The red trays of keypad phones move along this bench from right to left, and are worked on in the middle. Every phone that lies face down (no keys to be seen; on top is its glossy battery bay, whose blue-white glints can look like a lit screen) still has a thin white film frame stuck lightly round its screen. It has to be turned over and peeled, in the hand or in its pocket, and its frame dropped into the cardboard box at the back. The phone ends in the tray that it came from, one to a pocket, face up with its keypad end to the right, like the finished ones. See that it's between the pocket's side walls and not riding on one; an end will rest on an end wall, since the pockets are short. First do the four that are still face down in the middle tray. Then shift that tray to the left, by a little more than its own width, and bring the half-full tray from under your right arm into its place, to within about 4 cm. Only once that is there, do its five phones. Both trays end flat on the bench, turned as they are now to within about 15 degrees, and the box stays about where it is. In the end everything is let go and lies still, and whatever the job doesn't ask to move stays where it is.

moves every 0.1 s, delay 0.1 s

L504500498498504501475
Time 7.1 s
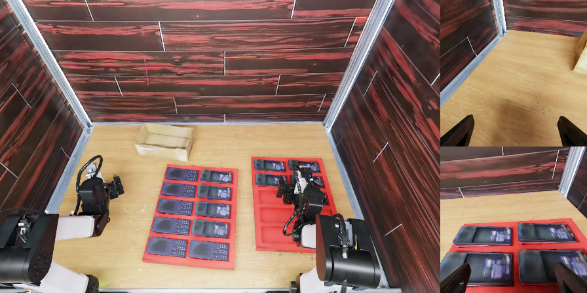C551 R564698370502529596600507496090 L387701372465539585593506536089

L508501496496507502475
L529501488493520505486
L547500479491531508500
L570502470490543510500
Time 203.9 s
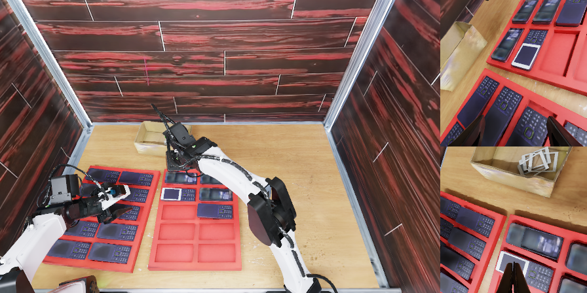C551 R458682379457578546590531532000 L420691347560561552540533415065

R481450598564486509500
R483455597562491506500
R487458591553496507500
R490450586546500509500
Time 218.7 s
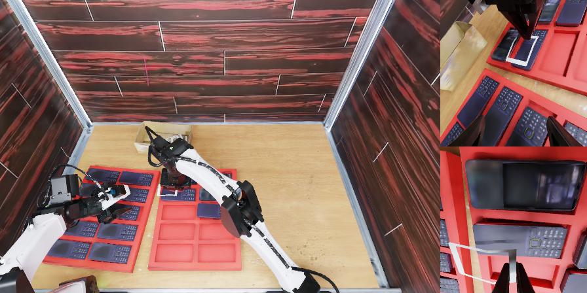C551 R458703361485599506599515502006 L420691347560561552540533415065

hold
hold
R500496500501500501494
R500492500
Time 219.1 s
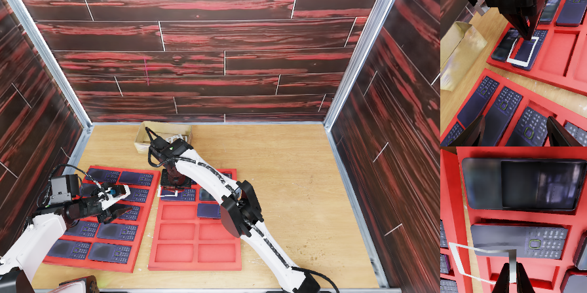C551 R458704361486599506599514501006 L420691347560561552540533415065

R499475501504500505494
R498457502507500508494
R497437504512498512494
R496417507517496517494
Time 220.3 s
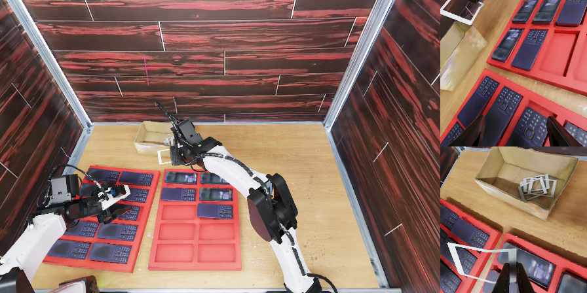C551 R458682389452569554586526543006 L420691347560561552540533415065

R482459599559495509494
R487464594550499508494
R491459578539502510494
R494454561532502511494
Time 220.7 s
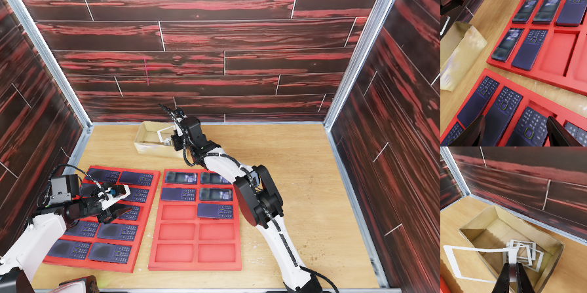C551 R454684419446536576583507556006 L420691347560561552540533415065

R497465534521501508494
R497481517513500505494
R499501506506499501494
R499512505503499500494
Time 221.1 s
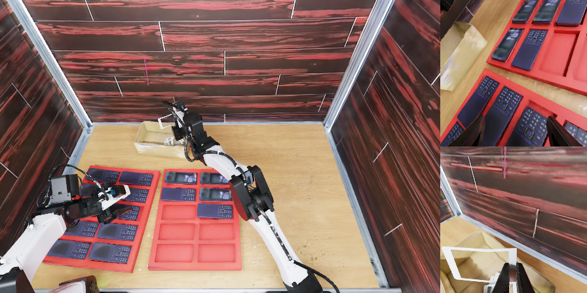C551 R453681430446521582584502555006 L420691347560561552540533415065

R499512504502500500494
R500509503
R500500503503499501494
R500494503504499501494
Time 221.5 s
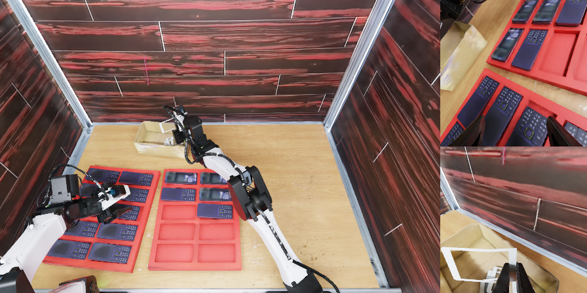C551 R453687430447524581584502555006 L420691347560561552540533415065

R499491503505499502494
R499491503505499502494
R499491503505499502494
R499491503505499502494
R499491503504499502494
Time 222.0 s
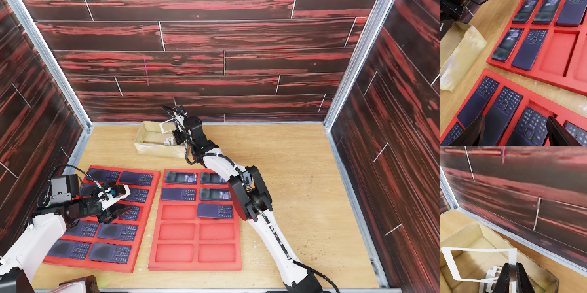C551 R452687430446523581584501555006 L420691347560561552540533415065

R500493502503500502494
R500494502
R501494501
R501496501
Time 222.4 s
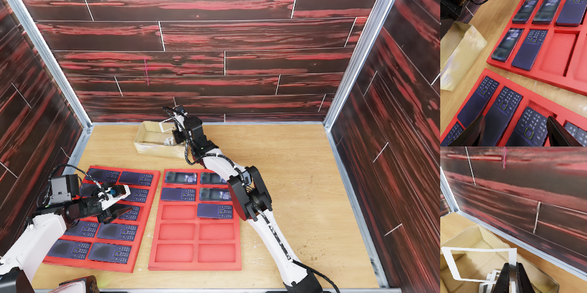C551 R452686431446520582584501555006 L420691347560561552540533415065

R501498501
hold
hold
hold
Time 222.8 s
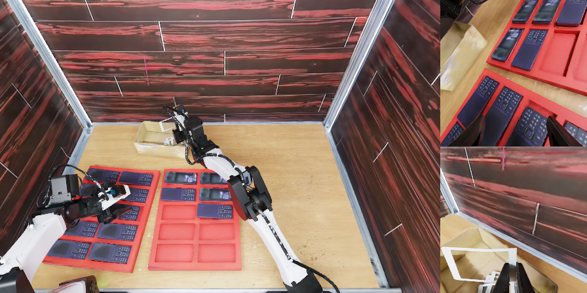C551 R453686431446520582584501555006 L420691347560561552540533415065

hold
R499499500500500500540
R500500500499500500540
R500500499499499500540
R500503499499499499540
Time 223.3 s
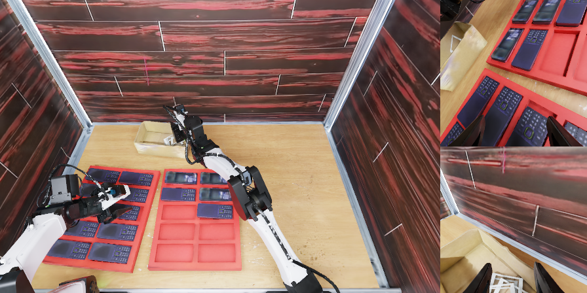C551 R452685431446519582584501555047 L420691347560561552540533415065

R500504499499500499538
R500503499499500499519
R500504499
R500503499
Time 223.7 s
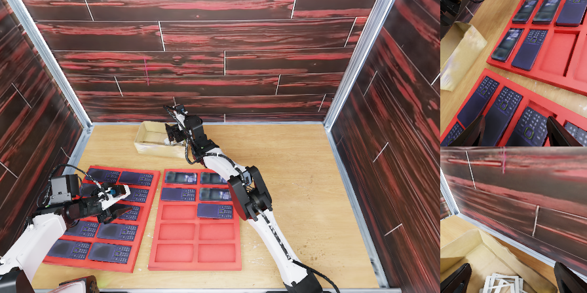C551 R452685431446519582584501555088 L420691347560561552540533415065

R500503499
R500502499
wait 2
R500500500
R500498500
R500486499502500501500 L501500500
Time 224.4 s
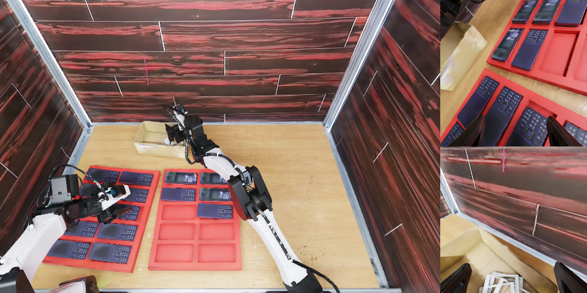C551 R452685431446520582584501555088 L420691347560561552540533415065

R501473499504500503500
R511468492502500501500 L513503503497503499500
R521463484500501500500 L525506506493506498500
R541462469496503498500 L548511514488513498500
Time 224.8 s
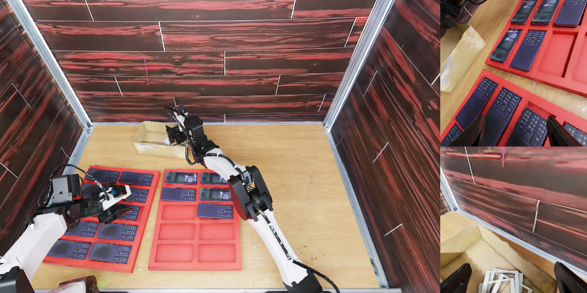C551 R454688430447524581584501555088 L423692346562561549539531413065

R556454459495504497500 L563512522486516498500
R567454451496505498500 L575513527487517499500
R570458450497506498500 L578515528488515499500
R570471449496506498500 L579515529490512500500
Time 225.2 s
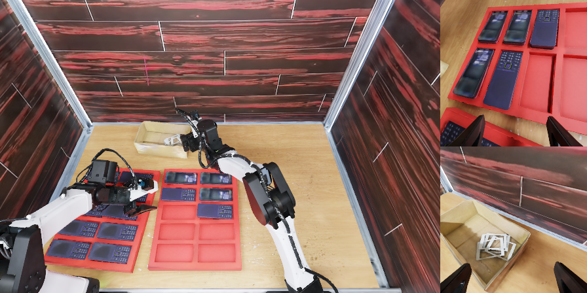C551 R472685415453538580586501551088 L445698351571566524518515403065

R568481449496506498500 L580515530492510501500
R569487447497507499500 L575514528495508501500
R569489446498508499500 L570514526497506500500
R568488447500509500500 L548510520498503500500
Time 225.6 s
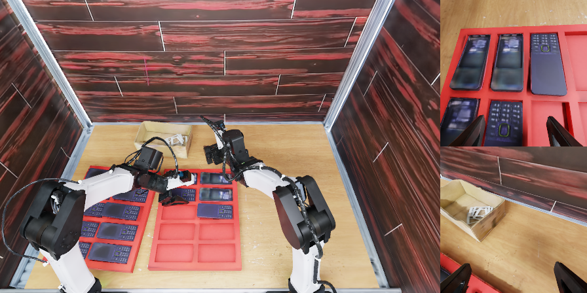C551 R497684397462547580590500543088 L472704358573568506502506400065

R567486448501509501500 L532507515500501500500
R568488449503511502500 L514503509
R568491448504512502500 L507501507
R562493451505512502500 L504501505
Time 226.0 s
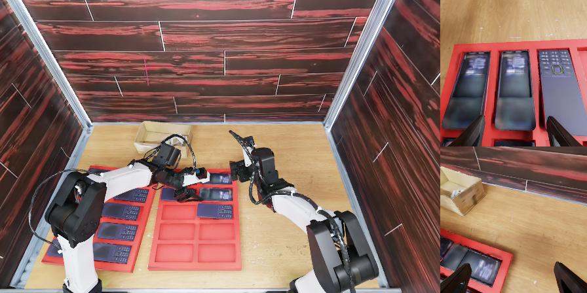C551 R521684379472549583595501532088 L481706362573568503500504400065

R557493455507512502500 L504501505
R540492469506509502500 L504501505
R525493480505506501500 L504501505
R509493492504502501500 L503501503
